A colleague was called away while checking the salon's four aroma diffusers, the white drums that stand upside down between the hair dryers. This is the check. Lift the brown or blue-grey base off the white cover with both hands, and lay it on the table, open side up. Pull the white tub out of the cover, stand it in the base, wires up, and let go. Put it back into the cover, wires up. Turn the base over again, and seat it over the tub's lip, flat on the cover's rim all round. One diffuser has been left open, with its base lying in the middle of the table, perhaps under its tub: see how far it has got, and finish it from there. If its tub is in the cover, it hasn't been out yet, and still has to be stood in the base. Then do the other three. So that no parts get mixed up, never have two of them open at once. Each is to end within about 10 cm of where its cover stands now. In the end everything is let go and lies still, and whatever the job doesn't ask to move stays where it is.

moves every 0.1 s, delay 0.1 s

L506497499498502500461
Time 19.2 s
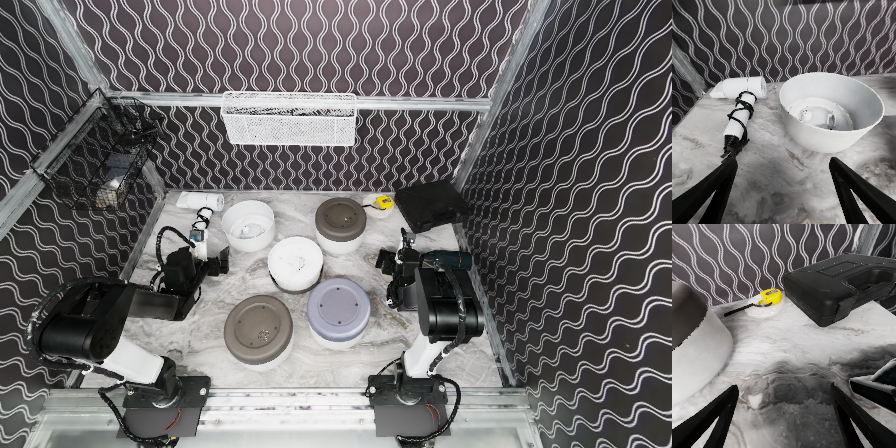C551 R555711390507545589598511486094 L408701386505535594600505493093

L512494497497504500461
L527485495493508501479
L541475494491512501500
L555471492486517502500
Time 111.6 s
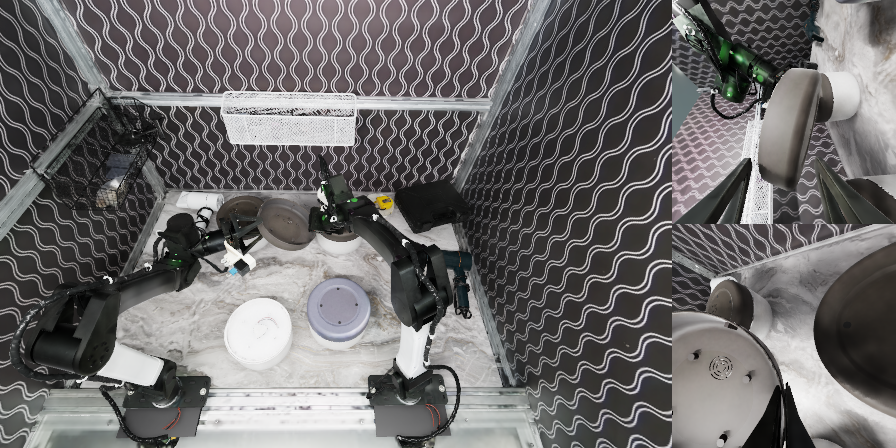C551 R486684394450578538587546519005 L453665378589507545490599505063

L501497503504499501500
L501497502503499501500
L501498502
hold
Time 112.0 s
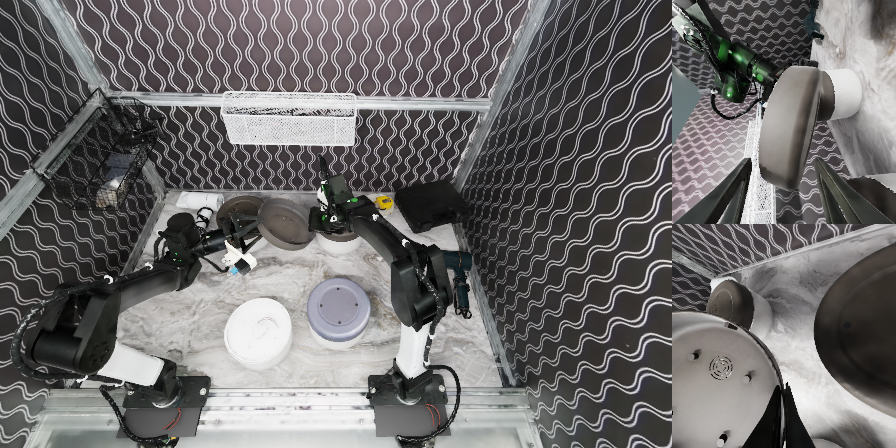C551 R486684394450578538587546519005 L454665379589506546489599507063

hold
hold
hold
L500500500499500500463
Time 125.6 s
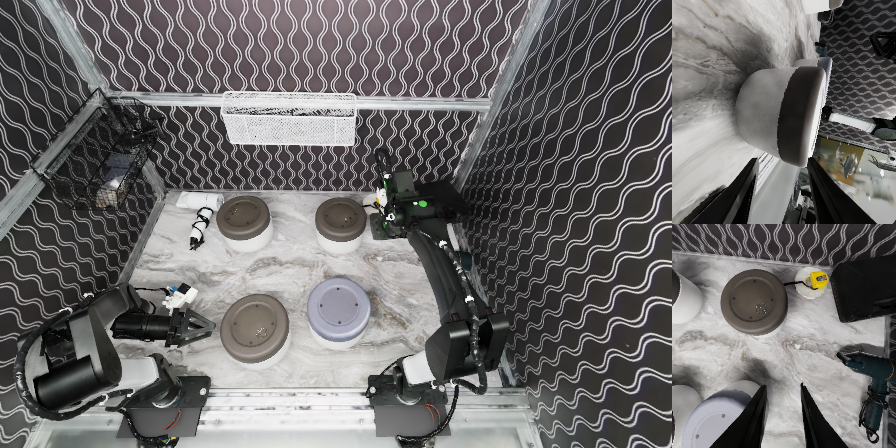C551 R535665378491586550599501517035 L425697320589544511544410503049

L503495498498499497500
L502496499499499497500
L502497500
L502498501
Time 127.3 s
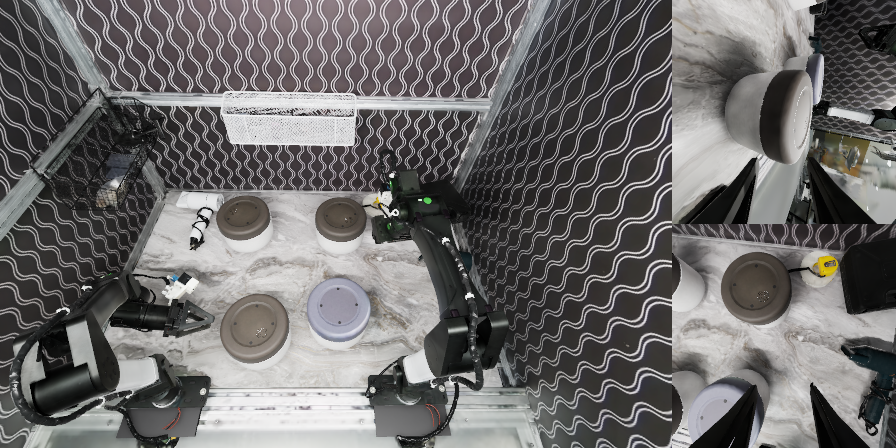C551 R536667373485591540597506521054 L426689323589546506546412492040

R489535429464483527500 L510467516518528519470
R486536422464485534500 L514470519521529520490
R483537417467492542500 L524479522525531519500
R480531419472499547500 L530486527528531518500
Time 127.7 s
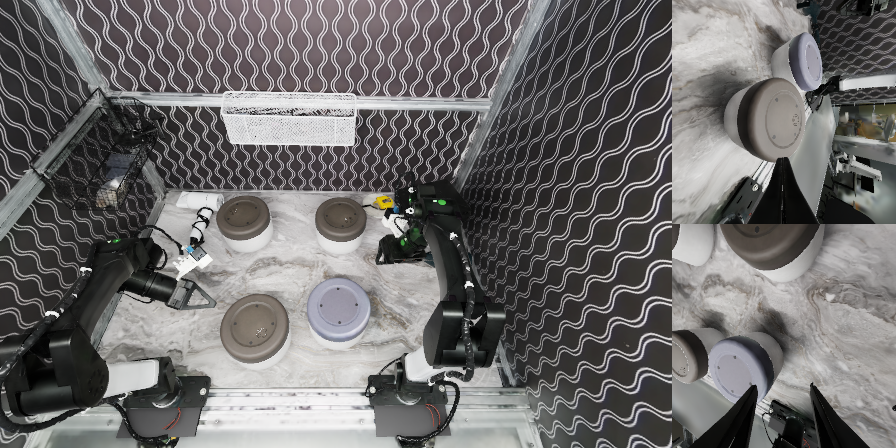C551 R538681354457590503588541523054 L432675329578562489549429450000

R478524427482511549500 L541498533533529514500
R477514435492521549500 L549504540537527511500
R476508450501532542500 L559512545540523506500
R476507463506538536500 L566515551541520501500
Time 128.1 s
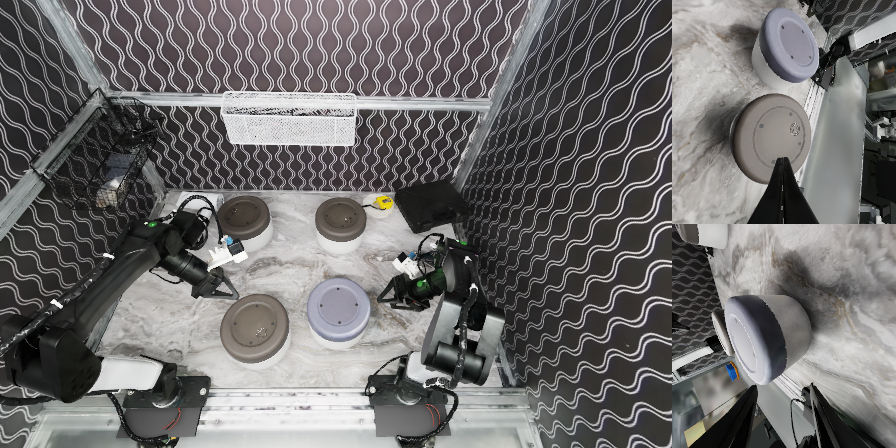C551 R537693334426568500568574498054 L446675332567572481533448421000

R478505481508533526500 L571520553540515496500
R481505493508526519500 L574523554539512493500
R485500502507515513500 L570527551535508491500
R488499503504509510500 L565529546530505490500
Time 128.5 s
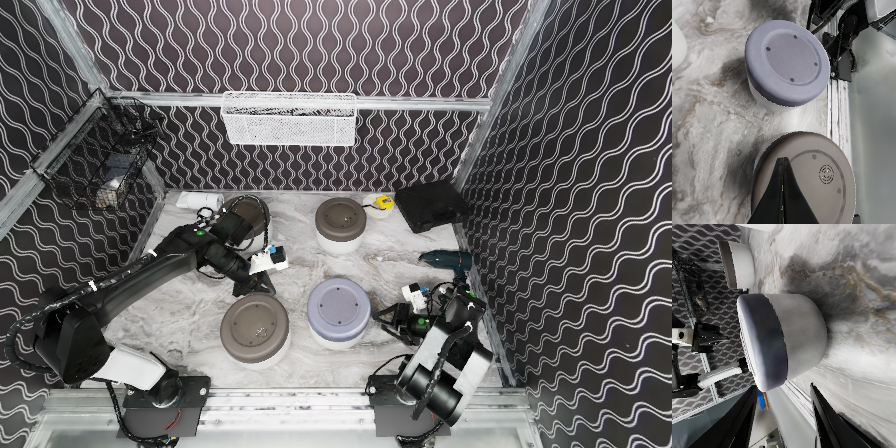C551 R532698326418550529547587484054 L466684339563576486510474404000

R491496503501505508500 L549524541524501490500
R491496500499503507500 L538516535520498490500
R491495497498502507500 L524505529516497492500
R490495495498501507500 L517498525513496493500
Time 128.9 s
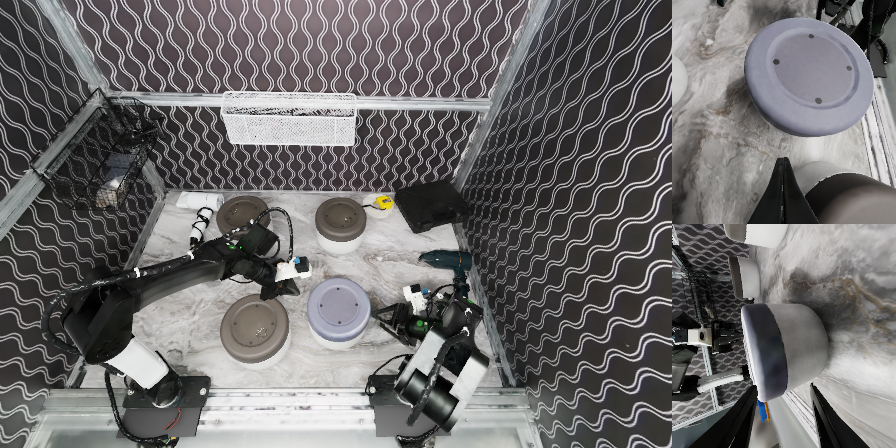C551 R532698328419547535544588485054 L478696345566575493503488401000

R490495494498501507500 L513494520511496494500
R490495493498501507500 L510495516508496495500
R491495494498500506500 L509495514507497496500
R493495495498500505500 L509494514507497497500
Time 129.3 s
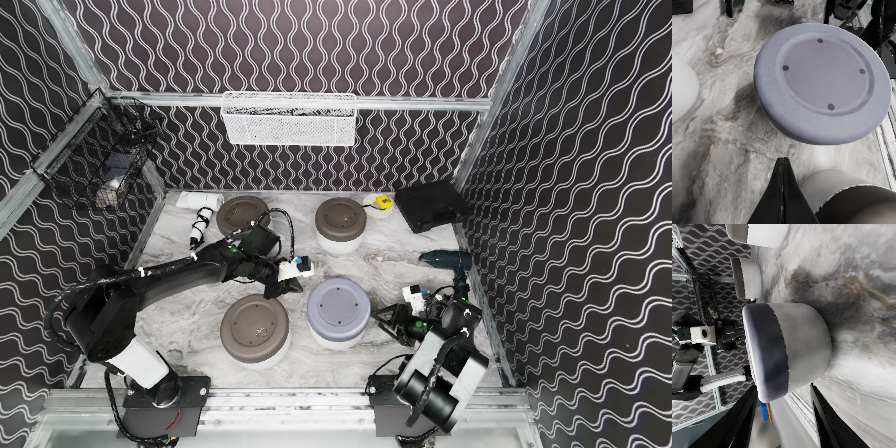C551 R531698328418545536542589484054 L480696347568574497503493400000

R496497497499500503500 L508494513506497497500
R498498498 L508494513506497497500
L508494512506497497500
L506495510505498497500
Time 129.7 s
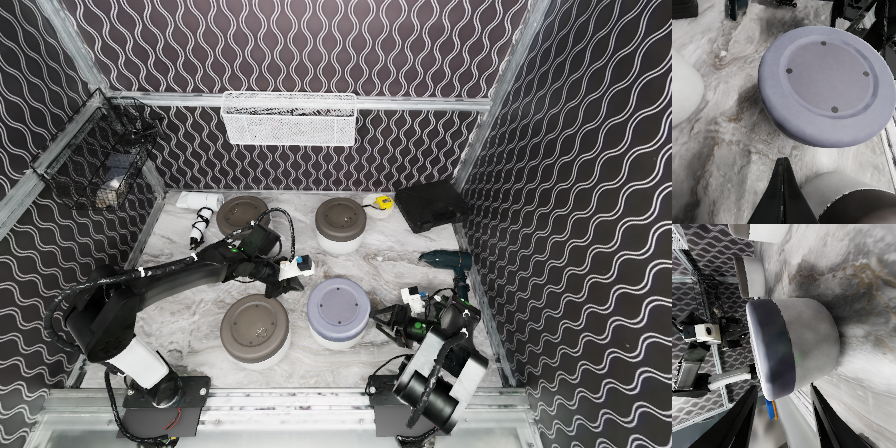C551 R529697327416542535538591483054 L481696348568573499504495400000

L505496507503499498500
L502498504
hold
hold
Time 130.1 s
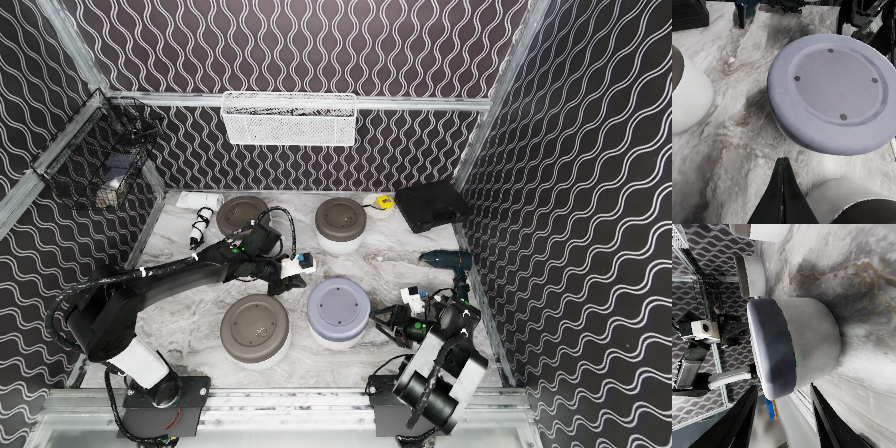C551 R529697326416542535538591483054 L482695350569572503506498400000

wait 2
R499501500500500499507 L501500499
R498501500500500499507 L503501498
R495501501 L505504496
R493501501499500499500 L507507495
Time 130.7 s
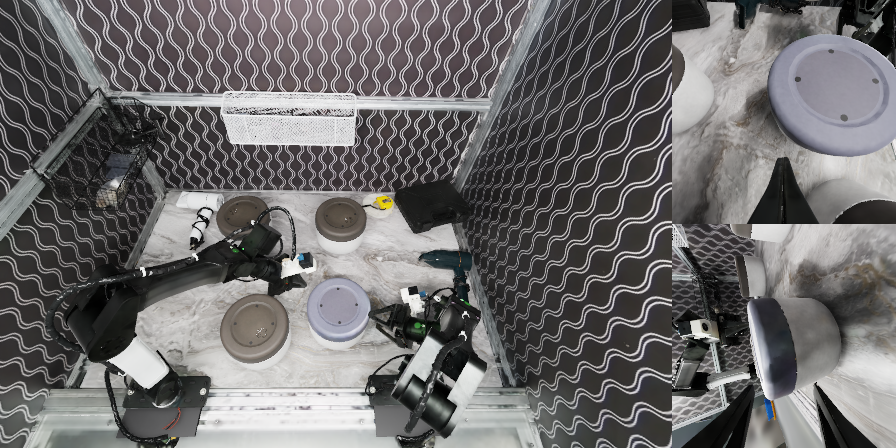C551 R529697326417542535539591484061 L482695350570572503506498400000

R494501502 L506507495
R495501504 L504509495
R495501505 L503510494
R495501504500502501500 L504510493
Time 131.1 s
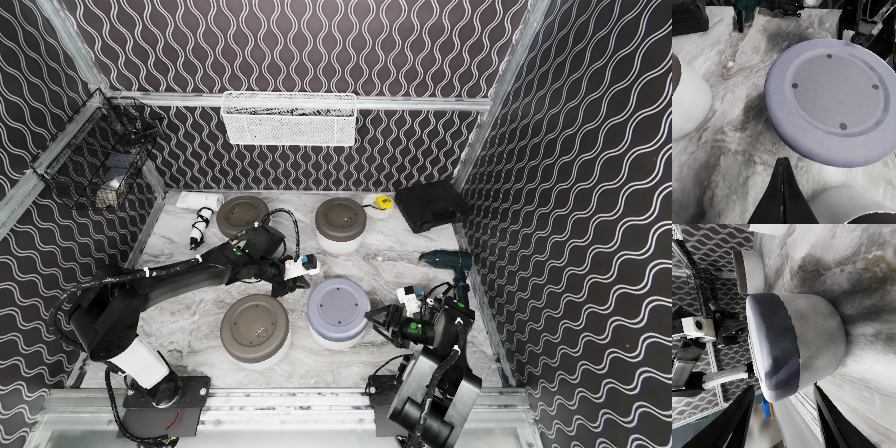C551 R526697326417544534541590485061 L485696350570571503505499400000

R495501505 L504509493
R494501506 L503508494
R495500507 L502507496
R498500507 L501506496
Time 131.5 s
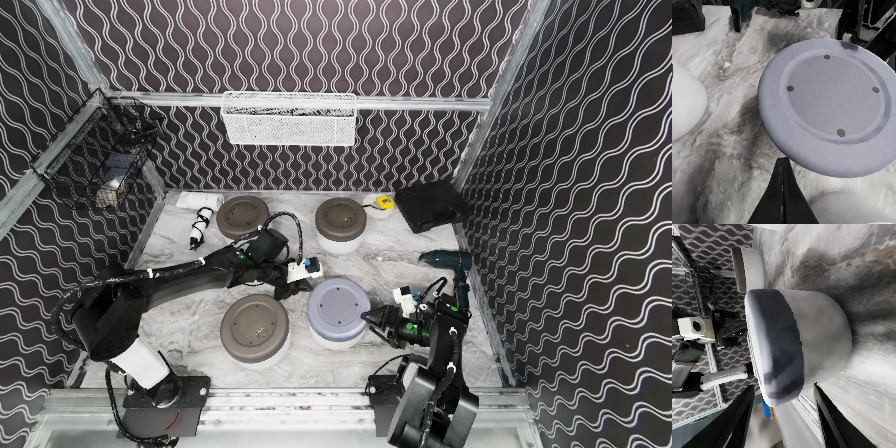C551 R524697326417544534542590485061 L487697348570571503505499400000

R500500507500503502500 L500506496
R501500506 L499506496
R500500505 L499506496
R500500504 L499506496
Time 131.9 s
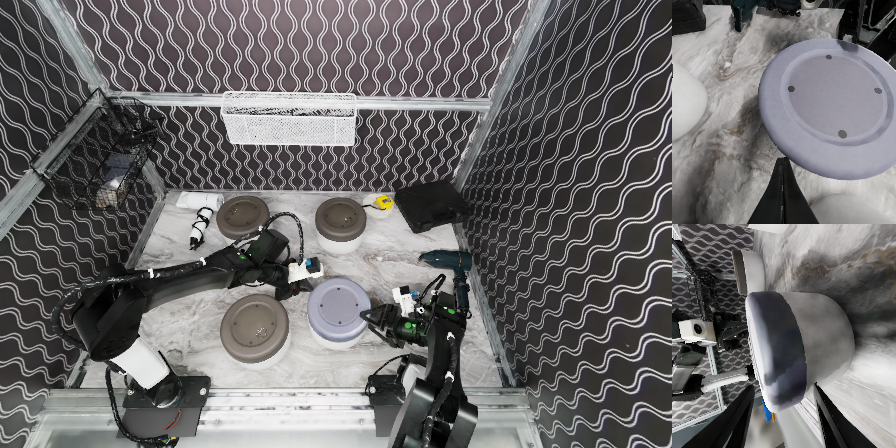C551 R524697327417544535541590484061 L487697348570571504506499400000

R500500503 L499505496
L499503497
L500502498
L500500499
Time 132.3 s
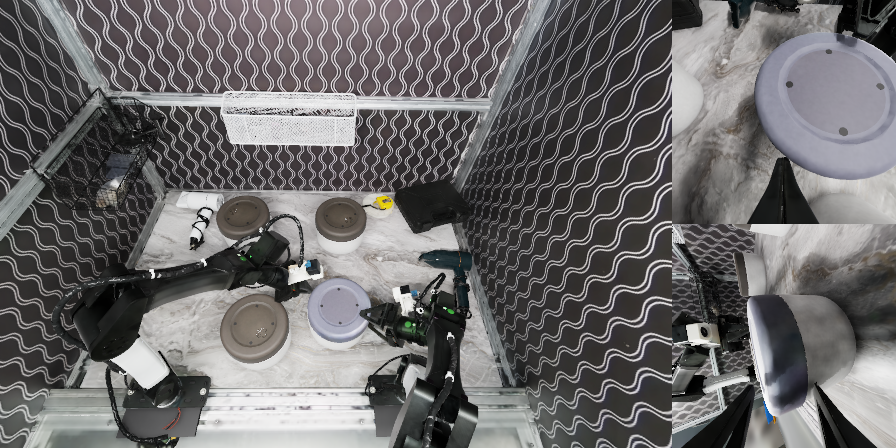C551 R524697327417543536540590484061 L487698348570572503506499400000

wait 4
R500500500 L501499498
hold
hold
R500500500500500499465
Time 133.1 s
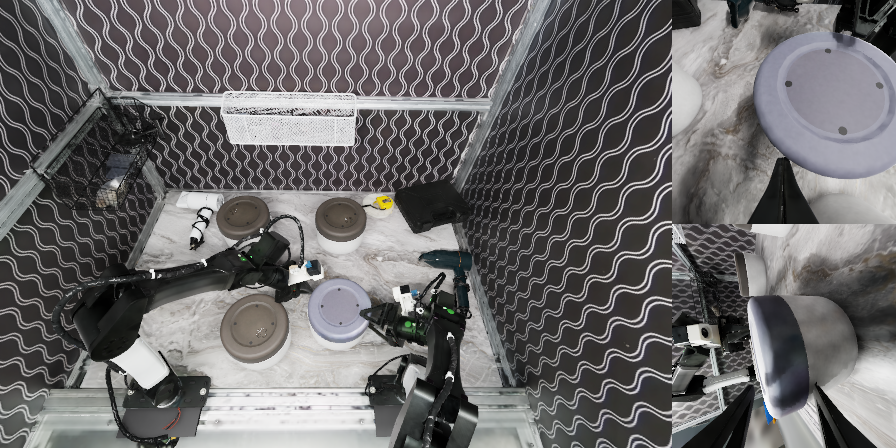C551 R524697327417543536540590484061 L487698347569572503506498400000

R500500500500500499465
R499498501501500501482 L501499499
R499498501500500501486 L502498498
R499498501500500501486 L502498498
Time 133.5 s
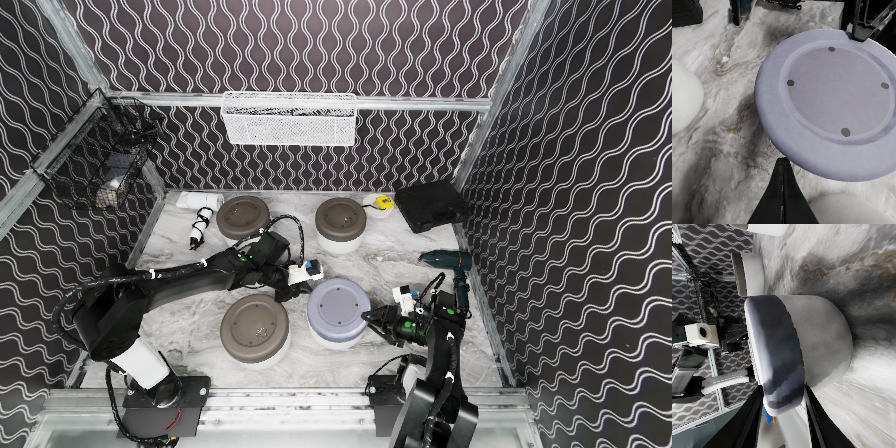C551 R524697327418544536541590483041 L486699348569573504507499400000

R499498501501500501486 L502498498
L502498498
L502498498
L502498498
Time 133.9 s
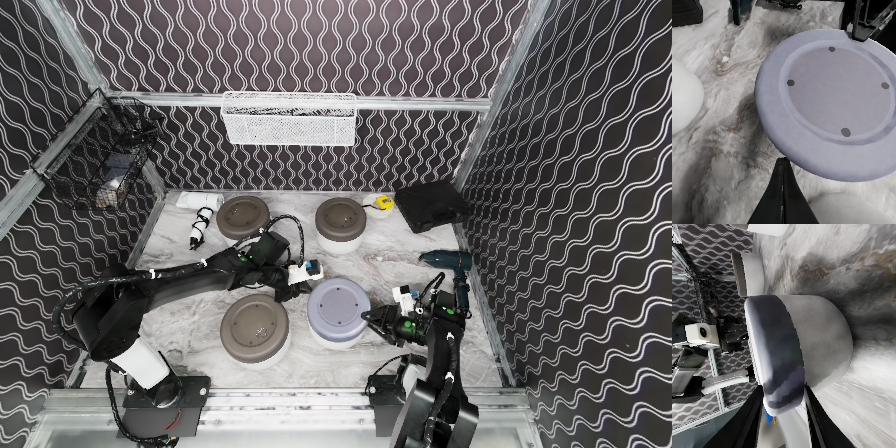C551 R524697327418544536541590483041 L486699348569573504507499400000

R500498500 L502498498
R500497500 L502497498
R500495500 L502495498500501498500
R500490501 L502490498502501497500
R500484501 L502484498503501496500
R500478501 L502477498504501495500
R500473502 L502471498505501493500
R500473502 L502467498506501492500
R500473501 L502467498506501492500
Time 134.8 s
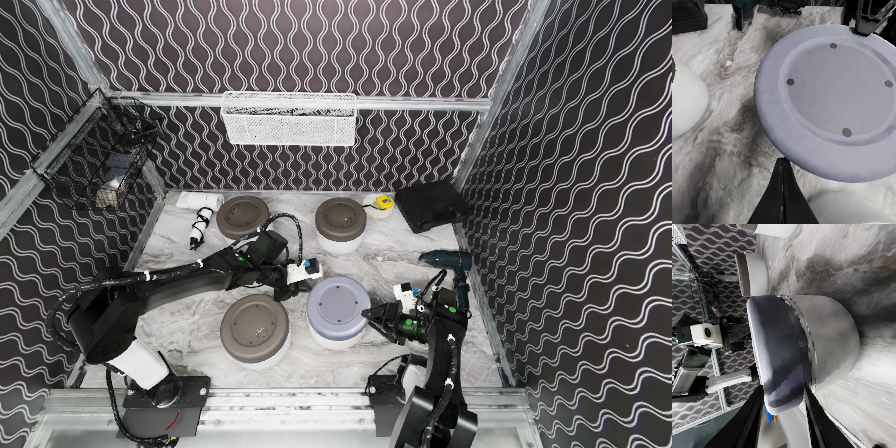C551 R524692327418544536541590484040 L486695348571571506507501400000

R500478501 L499472499506501493500
R500482500 L496476501505501494500
R500487500 L495482502503501496500
R500491501 L493486504503501496500
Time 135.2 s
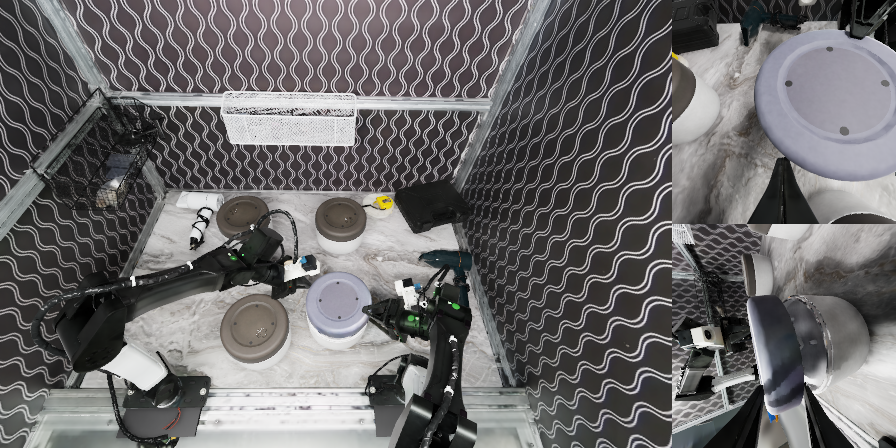C551 R524688327418544536541590484040 L486690348573568508507504400000

R501493501 L494489505503501497500
R501493502 L494489505504500498500
R501493502 L495490505504499499500
R501493502 L495491506504499499500
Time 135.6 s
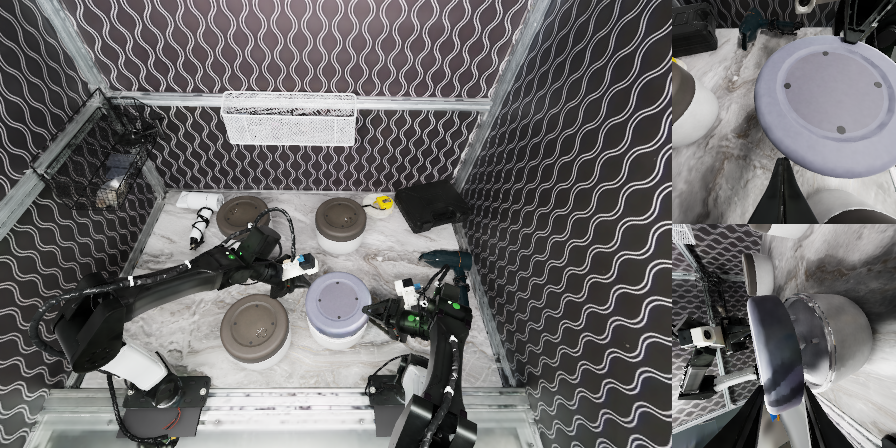C551 R523687327417543536540590484040 L486689347575566505505502400000

R501494502 L495491506504499499500
R501496502 L495491506504499499500
R501498501 L496492505504499500500
L496495504503499500500
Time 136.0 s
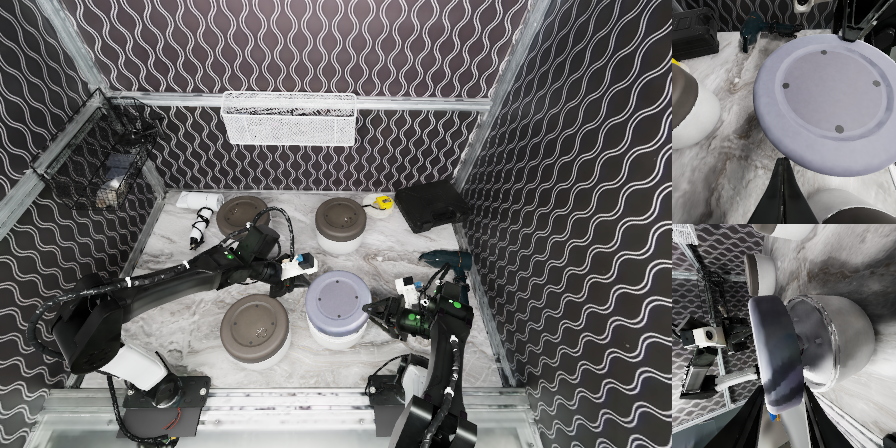C551 R523686327417543536540590485040 L485688347575565506505504400000

L497498504
R501502500 L498500504
R501502500 L498502504
R501502500 L498502504
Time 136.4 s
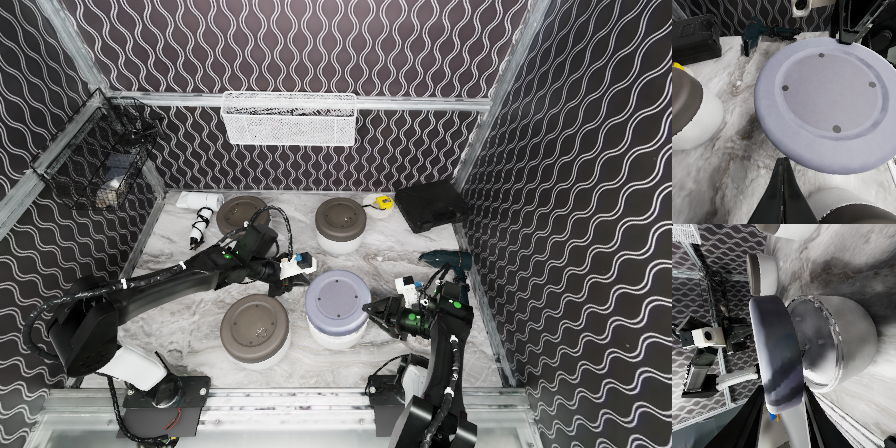C551 R523685327417542536540591486040 L485687347576565506504505400000

R501502500 L498502503
R501502500 L499502503
R501502500 L499502502
L499502502
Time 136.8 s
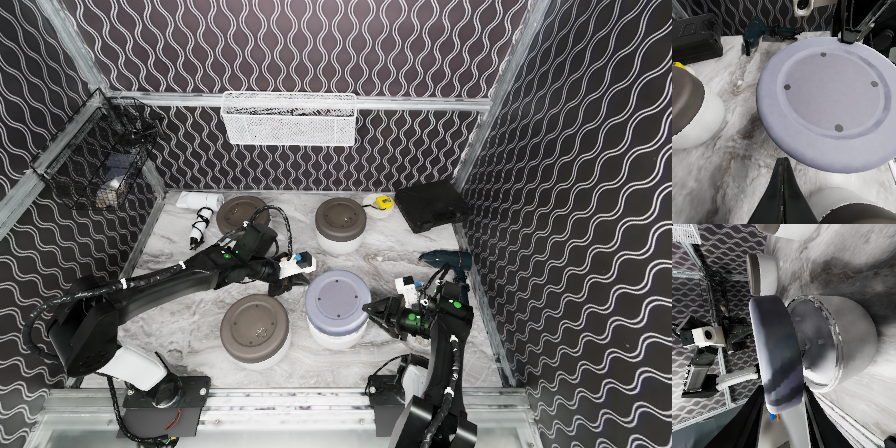C551 R523685328417542536540591486040 L485687348576565507505505400000

L500502501
L500501501
hold
hold
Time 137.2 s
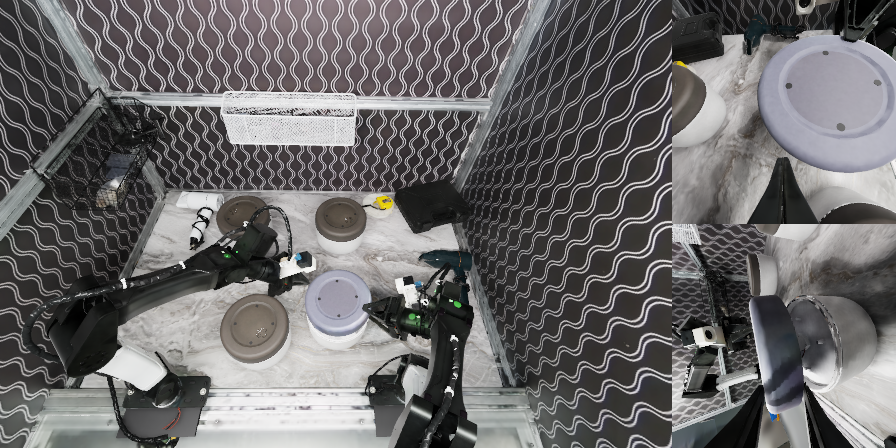C551 R523685328417542536540591485040 L485687348575565508505506400000

hold
hold
hold
hold
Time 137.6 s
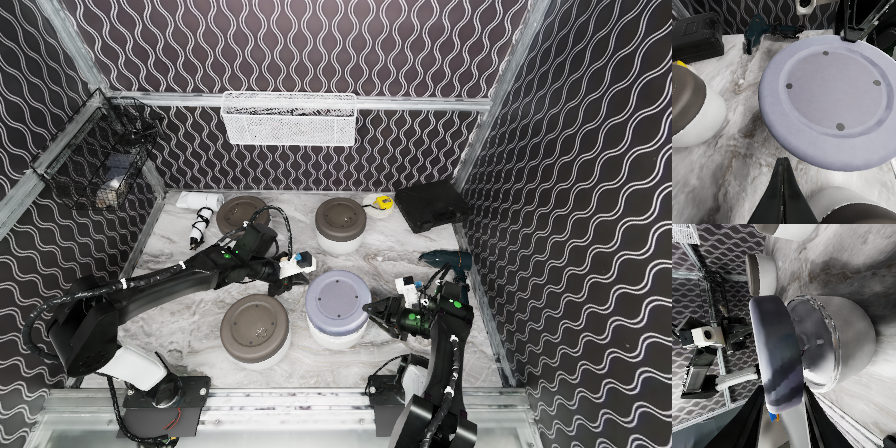C551 R524685328417543536540590485040 L485687348575565508505506400000

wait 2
L496498504498496501534
L491495508496492501534
R499498501502497499490 L480489517490483502522
R498495502504495498490 L471482525486476503500
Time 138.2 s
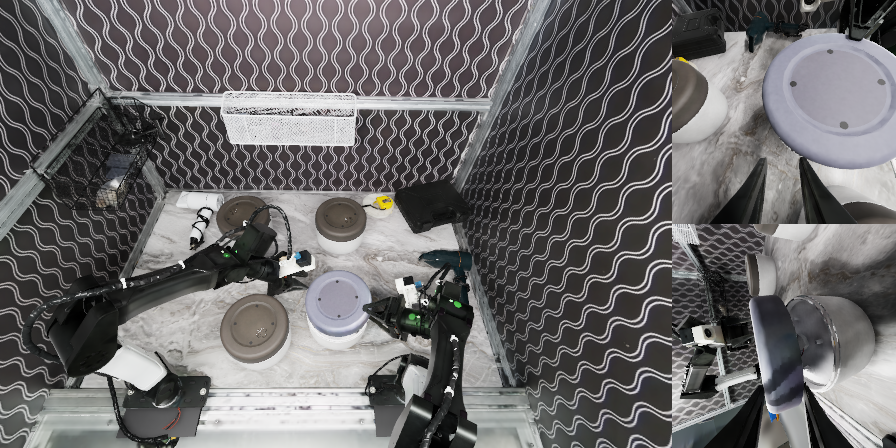C551 R524686328417543536540590485040 L482687350574567510511503401033

R495487508512488494490 L461471534482466502500
R492478513520481490490 L454466538479460502500
R488469520531474487490 L446466540475454502500
R487465526539471485490 L442468540472450501500
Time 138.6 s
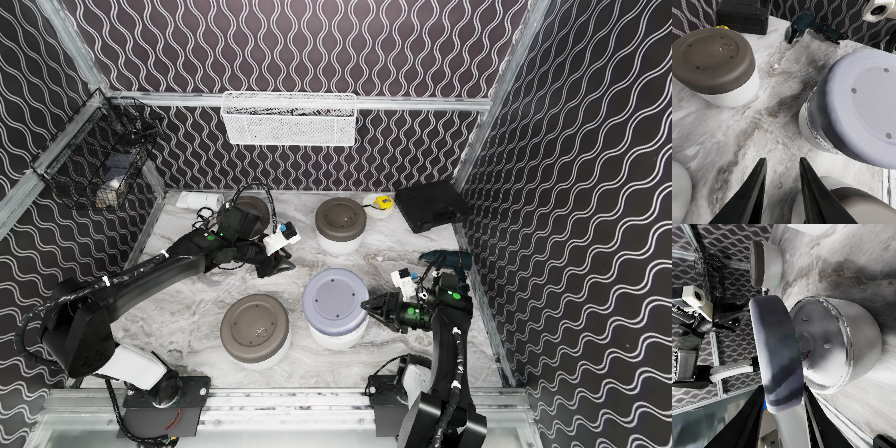C551 R521680330415544528547588505039 L470677365566570526547488412033

R484462531549470484490 L439471540470448500500
R482461535556469483490 L439477539469447499500
R480462539564469483490 L444486536469449499500
R479462544569469483490 L448492532469451498500
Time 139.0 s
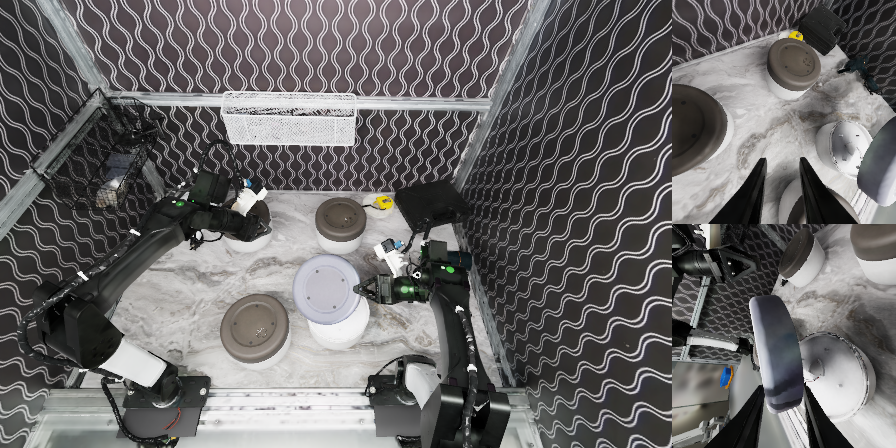C551 R517670338414546521549570552039 L454664379554574540579472446033

R478467548574471484490 L458498524473458498500
R477470551578472484490 L466500520477462498500
R476475553581475485490 L482508510482472499500
R475476555584477486490 L494513504486480500500
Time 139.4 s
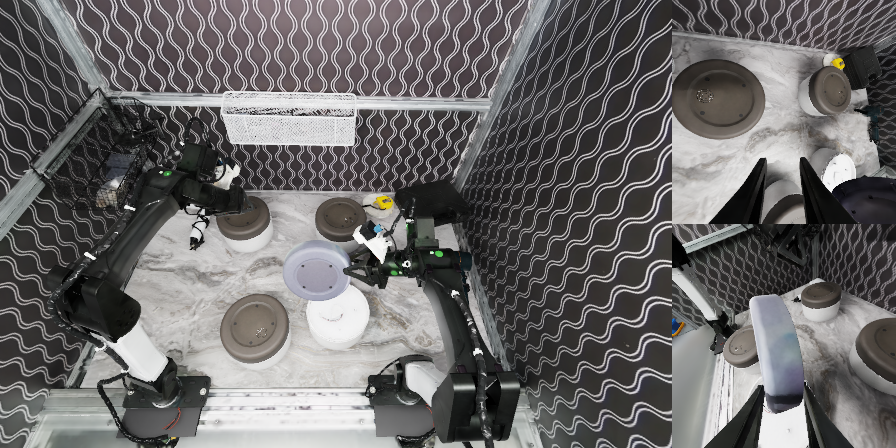C551 R510663350413543523532513594039 L442659391539581544592462488033

R475481555584481487490 L504518499490488500500
R475488554583483488490 L511518498493492501500
R476495551579487489490 L518518498495496501500
R477495550578490490490 L520521499496497501500
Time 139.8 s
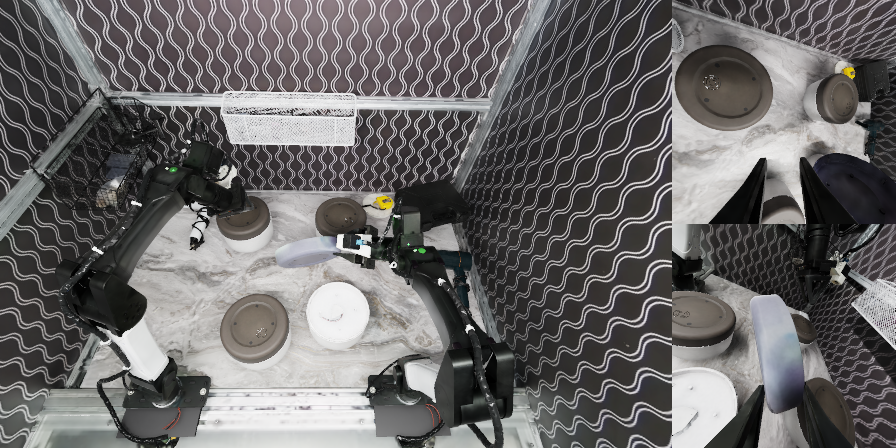C551 R502662364411533531508443582039 L443661391535584542592461502033

R479494544573493492490 L518524501496497501500
R480491540569495494490 L517524502497497501500
R484487533560498497490 L515521503498497501500
R486485527553499498490 L514519503499498501500
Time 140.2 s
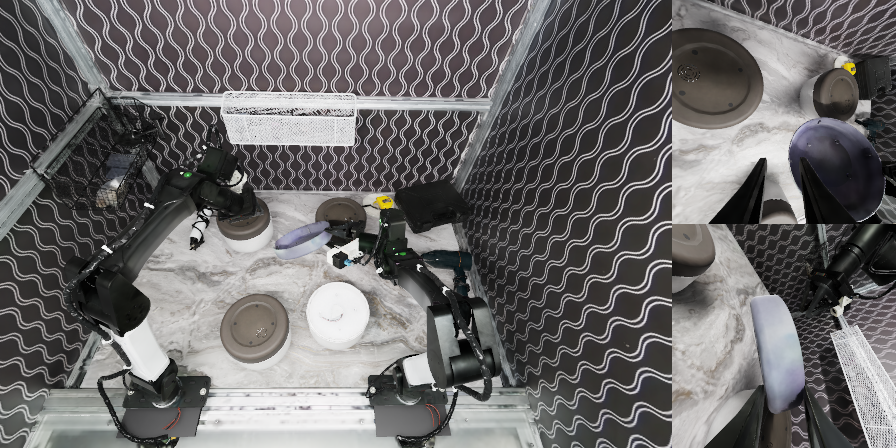C551 R496670376409521537494408538039 L449665390535585540592460503033

R490481518541500500490 L510516503499498501500
R493479512532501501490 L508515503498498502500
R495479506523502502490 L505513503498498502500
R496482503516502502490 L503512503498498502500
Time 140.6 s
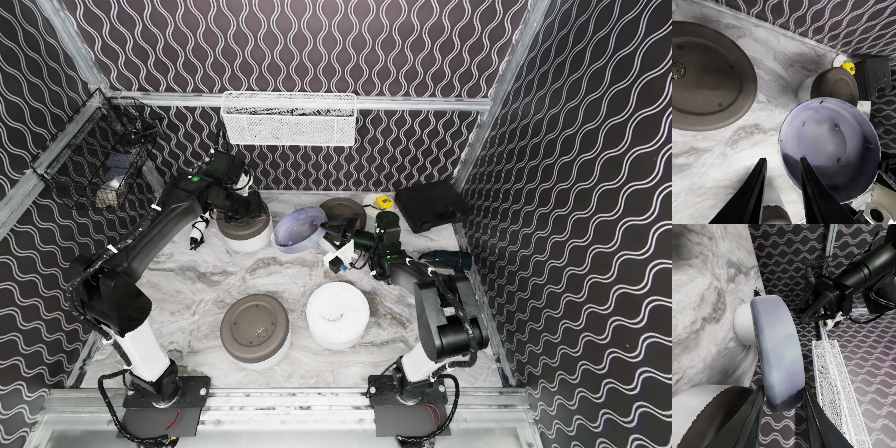C551 R494670381409511539491401507039 L452667390535584541592460504033

R496486502511502502490 L502510502
R497489502508503502490 L501509502
R497490502506503502490 L501509501
R498492502505502502490 L501509501
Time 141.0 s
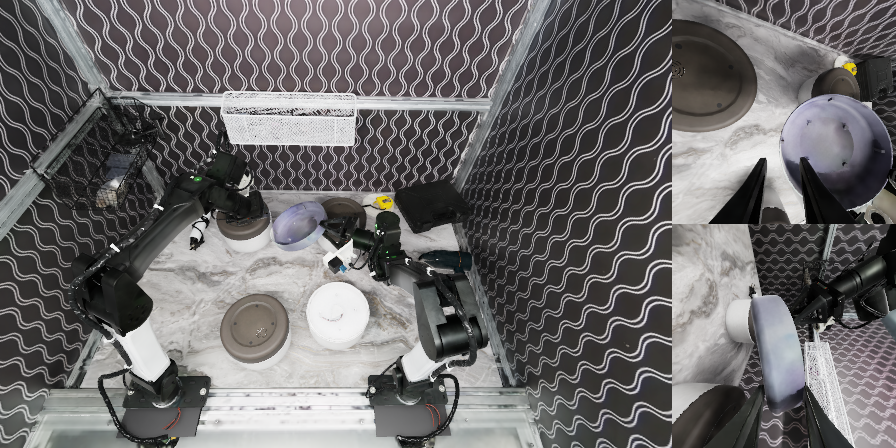C551 R493668381409508540492400499039 L452668391535584541592460504033

R500492502504502502490 L501509500
R500494502503502501490 L501508500
R500497501 L500505500
hold
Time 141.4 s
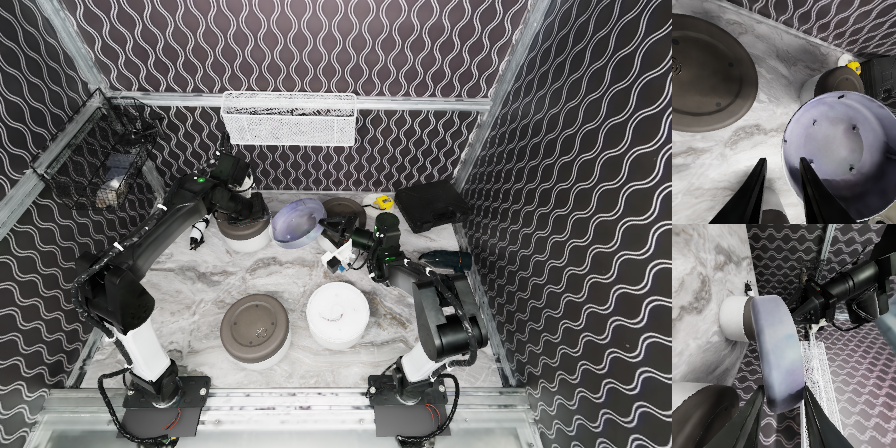C551 R493666382409505541492400495039 L452670391533585540592462505033

hold
hold
hold
L501503499
L503506499
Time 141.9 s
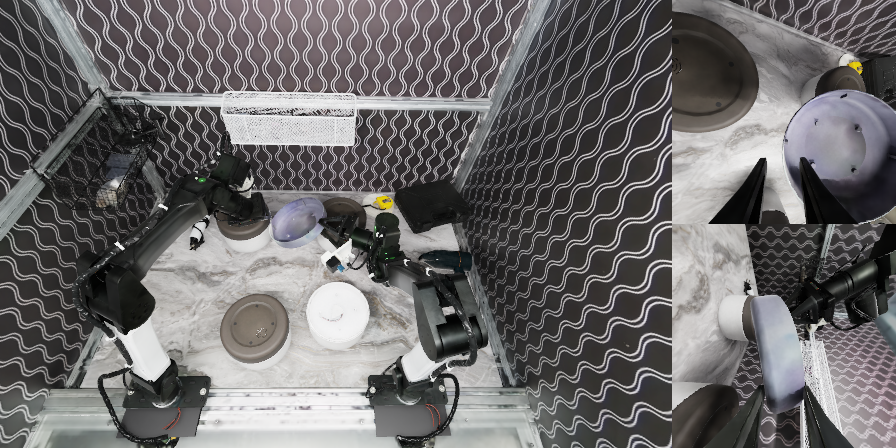C551 R493666382409505542493400495039 L452670391533586540592462506033

L505513498499500499500
L508516498
L509518499
L510517499500500497500
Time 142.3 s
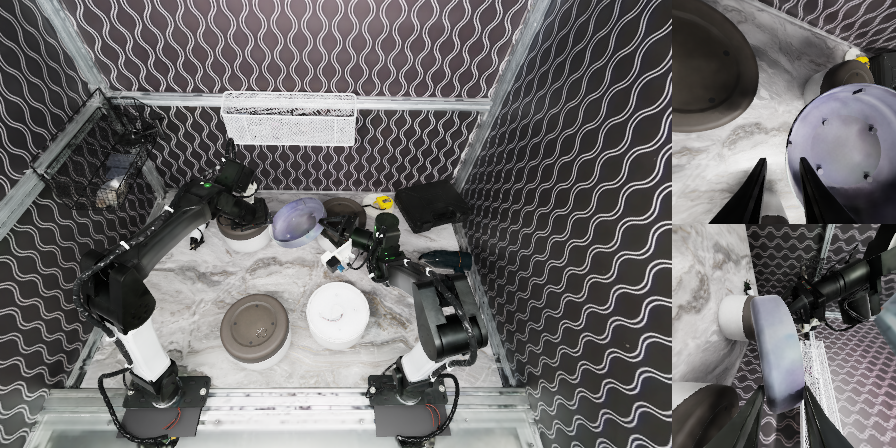C551 R493666382409505542493400495039 L453676390532587538592463507033

L509511501
L507506502502500497500
L505501503502500498500
L504498502
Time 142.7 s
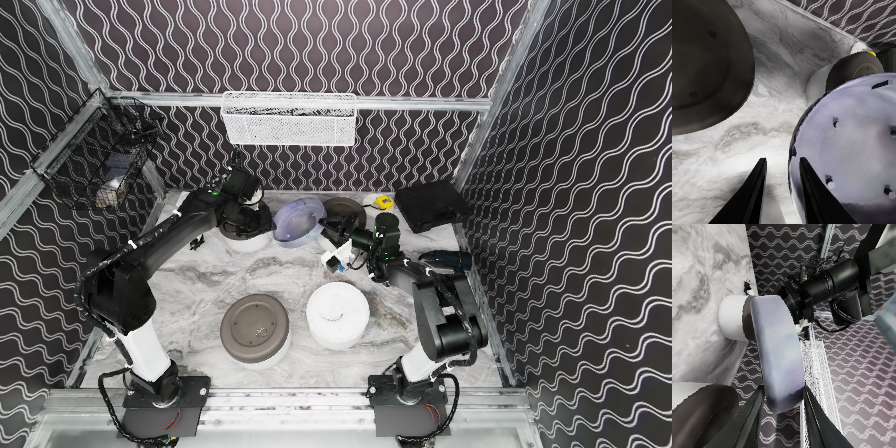C551 R493666382409505542493400495039 L455681389533587537592462507033

L503496501501500498466
L502497500501500499466
L502497500500500499487
R501498501
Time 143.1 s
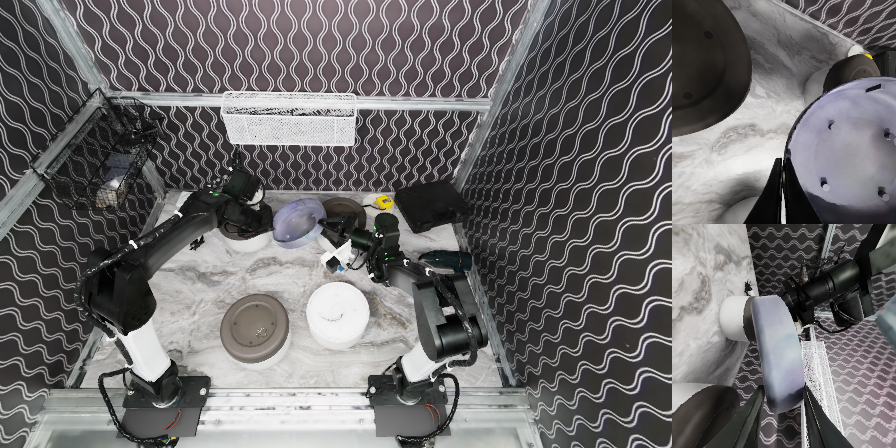C551 R492666382409505542492400496039 L456681390534586538592460508003

R501498501 L500498499
R501498501 L500498499
R501498501
R501498501
R501498501
L500498500
R500498500500500500519 L500498499
R500498500500500500519 L500498500
R501498500500500500513
